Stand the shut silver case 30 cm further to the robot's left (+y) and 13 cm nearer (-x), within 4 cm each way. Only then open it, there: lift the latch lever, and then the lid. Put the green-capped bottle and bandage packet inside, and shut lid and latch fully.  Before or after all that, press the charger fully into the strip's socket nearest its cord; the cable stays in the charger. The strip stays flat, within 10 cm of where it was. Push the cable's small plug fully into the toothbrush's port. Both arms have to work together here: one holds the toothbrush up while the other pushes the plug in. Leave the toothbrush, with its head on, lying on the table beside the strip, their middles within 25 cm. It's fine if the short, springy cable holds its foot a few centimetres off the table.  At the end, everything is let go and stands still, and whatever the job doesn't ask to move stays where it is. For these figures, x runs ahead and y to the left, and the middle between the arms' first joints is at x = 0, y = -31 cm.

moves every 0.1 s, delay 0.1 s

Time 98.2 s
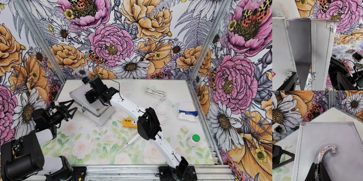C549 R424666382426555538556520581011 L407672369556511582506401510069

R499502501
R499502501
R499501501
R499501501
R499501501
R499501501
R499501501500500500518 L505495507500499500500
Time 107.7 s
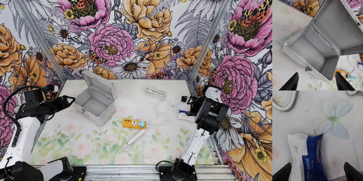C549 R596703378464592514525495597093 L407658364535557574585448499064

R492497487494500503500 L504532484519520517500
R494498490496500503500 L506532487520520517500
R496498494497500502500 L507533490521520518500
R499499497 L508533492521519518500
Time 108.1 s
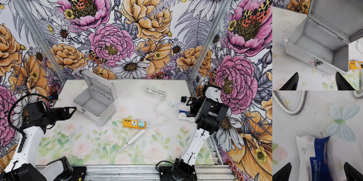C549 R594703375461592509525501597093 L406671359539552576590463479064

L508531494520518517500
L507525495519516515500
R501499502 L506520497517514513500
R501499502 L505512497513511509500
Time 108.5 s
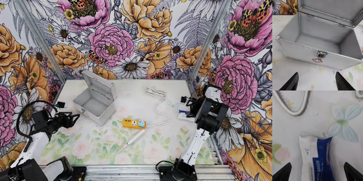C549 R593702374461592508525502597093 L408682357543547577590481461064

R501499502 L505511497511509507500
R501499502 L505511496509508506500
R501499502 L505515494507508504500
L505514493505507503500
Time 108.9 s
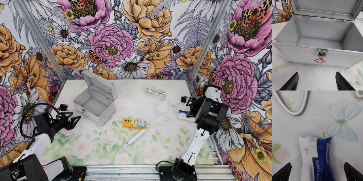C549 R593702374461592508525502597093 L408685358545543578588493454064

L505512493505506502500
L506511493504506502500
L506512492504506502500
L506513492503506502500
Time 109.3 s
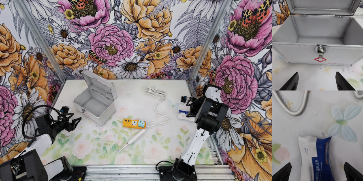C549 R593702375461592508525502597093 L408688358546541578586500449064

L506510492502505500500
L506507493501504499500
L505505493501503498500
L505505492500502498500
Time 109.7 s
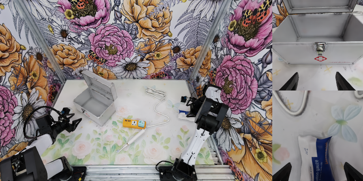C549 R594702375461592508525502597093 L409690358547541578585504447064

L506507491499502497500
L506507491498502497500
L505505493499502498500
L503501496
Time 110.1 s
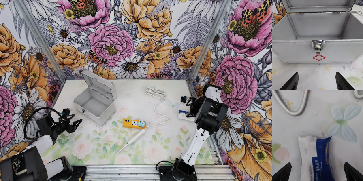C549 R594702375461592508525502597093 L409691357548540578584503447064

L502501497
L501501498
hold
hold
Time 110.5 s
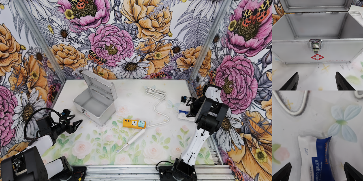C549 R594702375461592508525502597093 L410691356549540578584502446064

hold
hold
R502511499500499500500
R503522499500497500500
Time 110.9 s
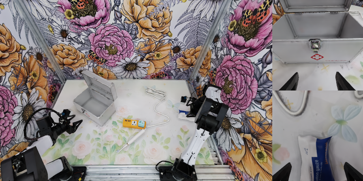C549 R594702375461592509525501597093 L410691356549540577584502445064

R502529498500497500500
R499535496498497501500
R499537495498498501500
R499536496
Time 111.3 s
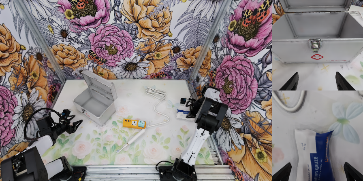C549 R594707375462592509522499598093 L410691356549540577584502445064

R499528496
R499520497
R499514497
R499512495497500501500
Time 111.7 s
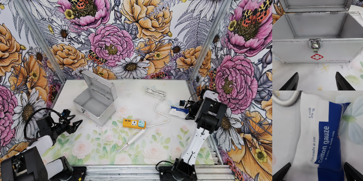C549 R594712376462592510521498598093 L410691356549540577584502445064

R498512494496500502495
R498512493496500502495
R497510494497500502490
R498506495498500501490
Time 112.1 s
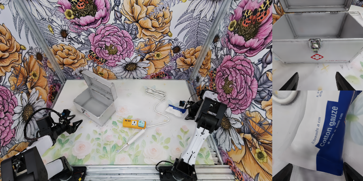C549 R594714375461592509521499598087 L410691356549540577584502445064

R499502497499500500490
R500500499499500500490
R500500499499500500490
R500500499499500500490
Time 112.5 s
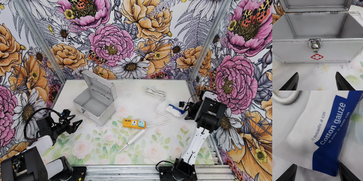C549 R594715375461592508521501598072 L410691356549540577584502445064

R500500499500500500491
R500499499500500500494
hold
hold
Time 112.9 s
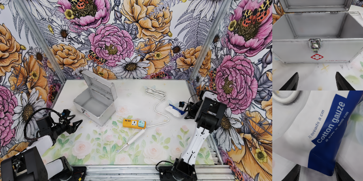C549 R594715374461592508521501598061 L410691356549540577584502445064

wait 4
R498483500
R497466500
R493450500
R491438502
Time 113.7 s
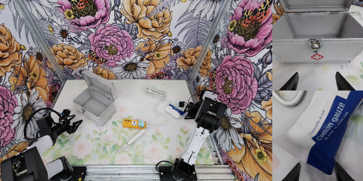C549 R593713373459591506521503598061 L410691356549540577584502445064

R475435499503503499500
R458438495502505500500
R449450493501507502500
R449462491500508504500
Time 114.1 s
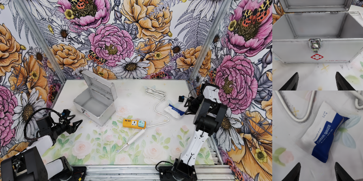C549 R586697373462592508521500598061 L410691356549540577584502445064

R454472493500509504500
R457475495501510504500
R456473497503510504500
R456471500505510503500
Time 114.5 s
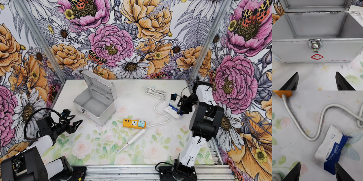C549 R572690369460591507526504596061 L410691356549540577584502445064

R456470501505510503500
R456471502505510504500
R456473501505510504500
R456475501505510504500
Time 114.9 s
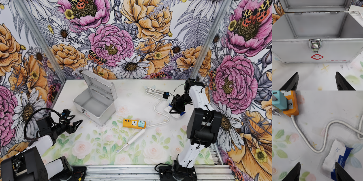C549 R558683367459591510531503595061 L410691356549540577584502446064

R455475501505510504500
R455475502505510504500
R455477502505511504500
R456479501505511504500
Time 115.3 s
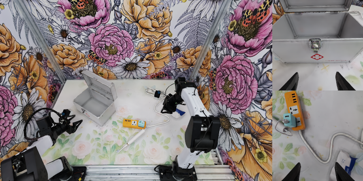C549 R545679365458590513535503593061 L410691356549540577584502446064

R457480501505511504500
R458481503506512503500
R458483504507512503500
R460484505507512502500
